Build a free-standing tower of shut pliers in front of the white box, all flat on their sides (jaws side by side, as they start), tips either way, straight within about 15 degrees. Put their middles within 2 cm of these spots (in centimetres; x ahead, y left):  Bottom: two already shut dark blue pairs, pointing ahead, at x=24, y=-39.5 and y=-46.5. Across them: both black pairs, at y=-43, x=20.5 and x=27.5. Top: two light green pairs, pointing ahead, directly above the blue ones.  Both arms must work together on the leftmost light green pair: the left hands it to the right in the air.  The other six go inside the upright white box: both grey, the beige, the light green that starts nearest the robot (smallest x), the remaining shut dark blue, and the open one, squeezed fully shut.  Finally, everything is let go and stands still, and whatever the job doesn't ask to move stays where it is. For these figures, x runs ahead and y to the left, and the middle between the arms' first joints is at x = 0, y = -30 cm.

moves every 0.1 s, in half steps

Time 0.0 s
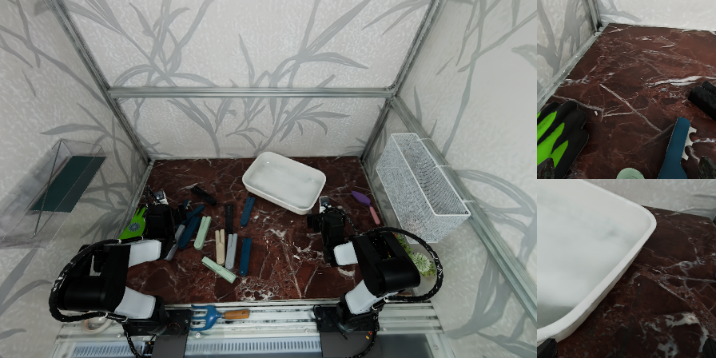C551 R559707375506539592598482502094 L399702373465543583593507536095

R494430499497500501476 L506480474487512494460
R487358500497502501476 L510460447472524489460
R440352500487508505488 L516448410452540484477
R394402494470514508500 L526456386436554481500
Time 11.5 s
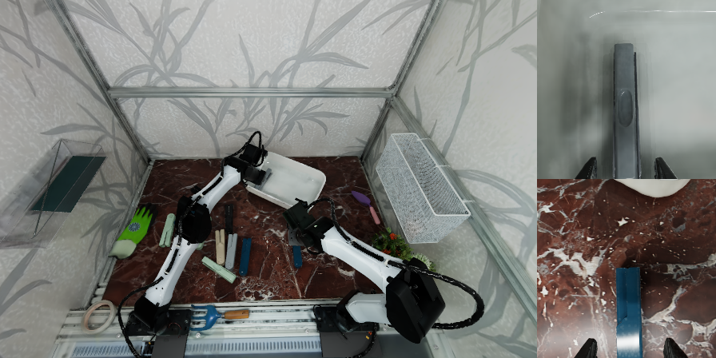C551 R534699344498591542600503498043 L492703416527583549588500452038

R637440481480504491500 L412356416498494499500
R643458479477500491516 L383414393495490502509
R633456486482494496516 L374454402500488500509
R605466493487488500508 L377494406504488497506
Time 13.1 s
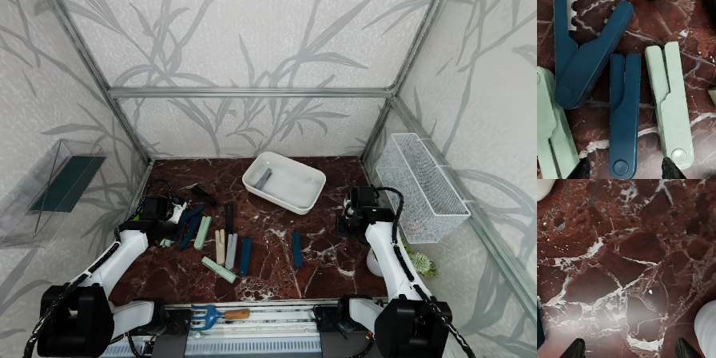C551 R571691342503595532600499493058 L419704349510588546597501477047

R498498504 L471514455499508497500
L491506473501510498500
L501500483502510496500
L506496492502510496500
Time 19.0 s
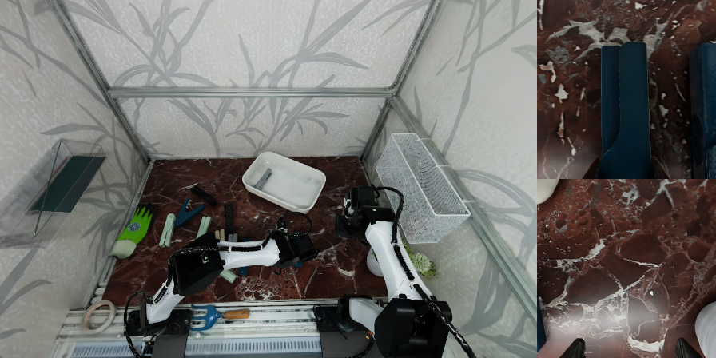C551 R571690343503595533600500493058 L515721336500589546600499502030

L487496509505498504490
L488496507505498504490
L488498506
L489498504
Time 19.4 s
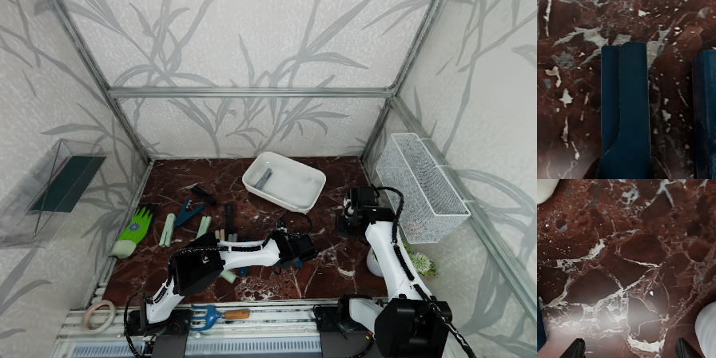C551 R571690343503595533600500493058 L514721337498588548600501502030

L492498503
L495496502
L497496501
L497496501
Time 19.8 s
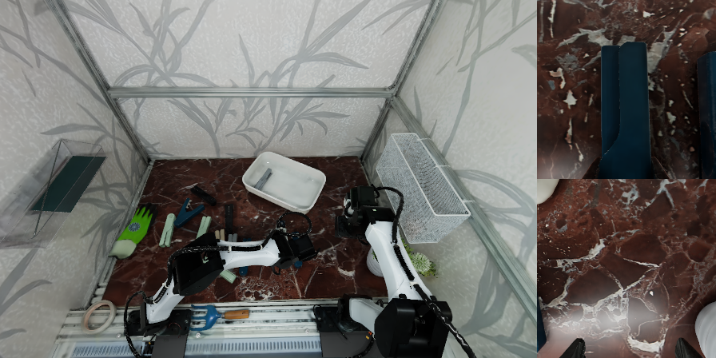C551 R571690343503595533600500493058 L513721337498588548600501503030

L498496499
L498496499
L501496498
L501496498
L503496499
L503496499
L503496499
L503496499
L502496501
L502496501
L502496501
L502496501
L503500499
L501504498
L501502498500500500514
L503500499500500500513
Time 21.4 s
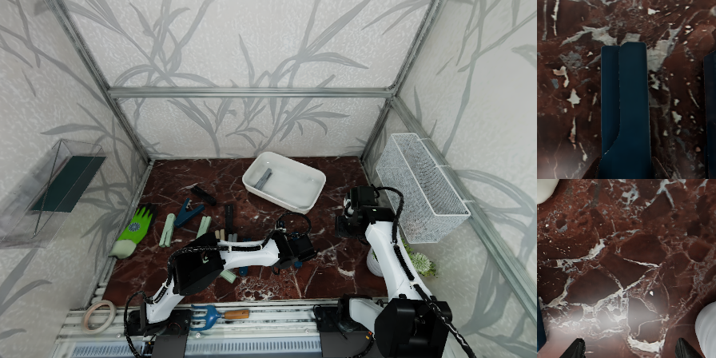C551 R571690343503595533600500493058 L512721337497588548600502503031

L504436500501500498512
L504374500
L489336515499496497500
L470326526497490496500
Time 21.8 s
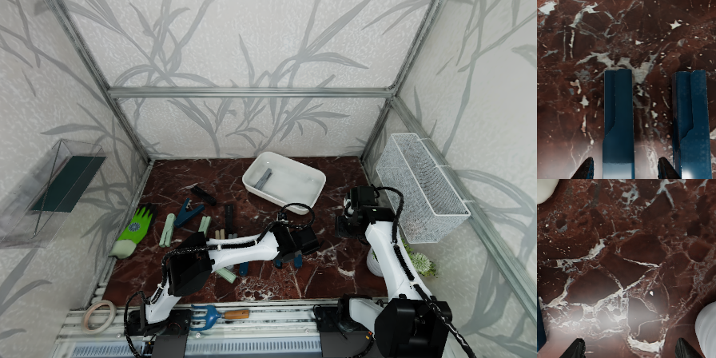C551 R571690343503595533600500493058 L514704339500587549600498504042

L412398551490478502500
L370472569482468509500
R466504493497500501491 L349528581477462511517
R432510485497500501491 L353546581477462507517
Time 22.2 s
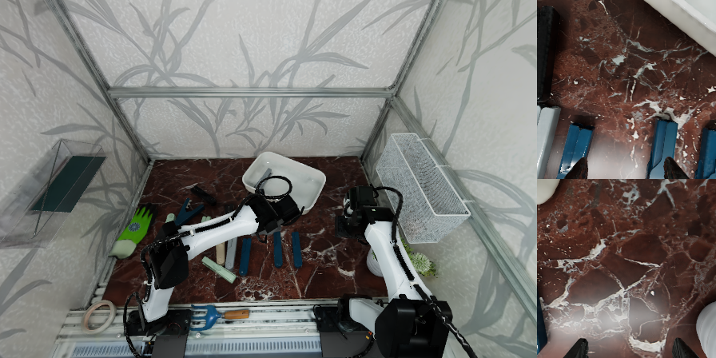C551 R571690343503595533600500492054 L497693351491588546598499520050

R380518472496500500495 L369536579479464499509
R357524461496506500500 L381522578481466493500
R351524455496512500500 L389510584485466489500
R356528458494520499500 L389508584485468489500
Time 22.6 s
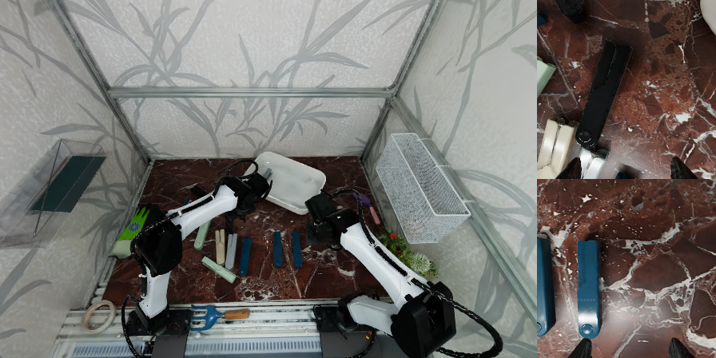C551 R542694337499596529600500504050 L470697368479592534588502548059

R361528462495524497500 L391508585485468489500
R356518471499526497500 L393512589485470489500
R352508476502524501500 L393526589483470490500
R351508478504522502500 L392540583477472491500
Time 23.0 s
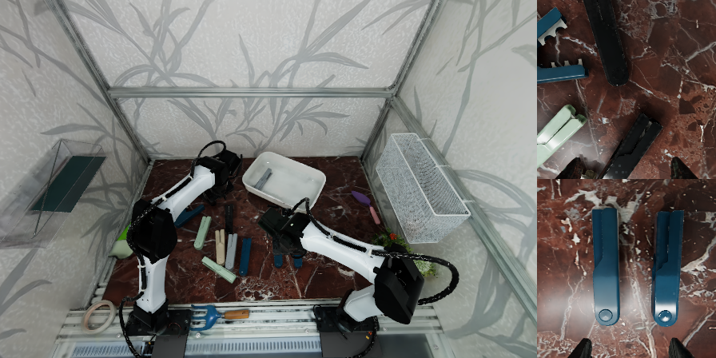C551 R519699331501597525600498502050 L451694383478593529576497565059

R355510475502520501500 L404548572477474491500
R355512473501518498500 L417548562480478491500
R371512474501516498500 L446550539482486491500
R388512475500514496500 L467550527482492491500
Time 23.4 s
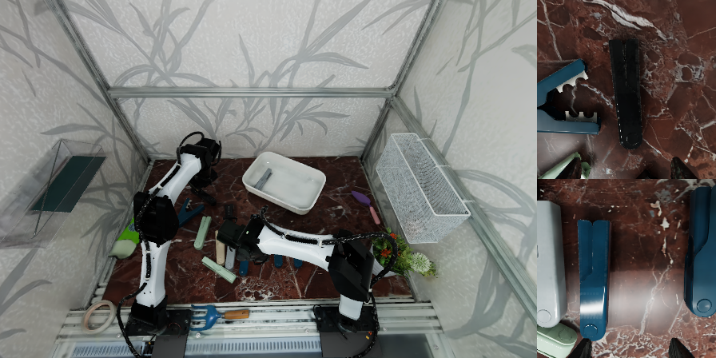C551 R491702326499597524600501498050 L433697396477595521563498577059

R426508483501512494500 L491544509484500492500
R452506488502510492500 L506536501487504494500
R487502494502508492500 L512532494489506495500
R506500496502506490500 L512530497491506496500
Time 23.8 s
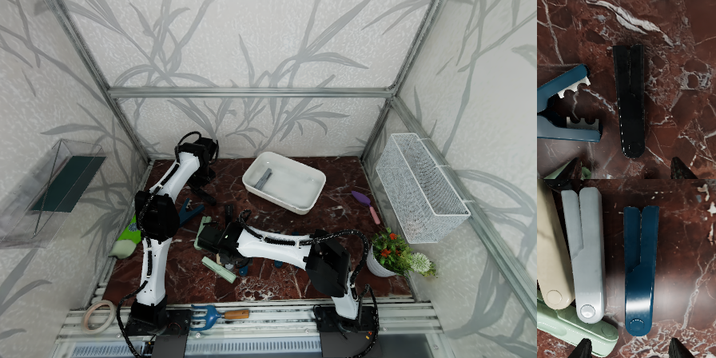C551 R478704324499597524600502494050 L431699397478596518561499579059

R516500499502504490500 L512530497491506496500
R513498500502502490500 L512530497491506496500
R511498501502500492500 L510528498492504498500
R510498502503500493500 L507524499492504498500
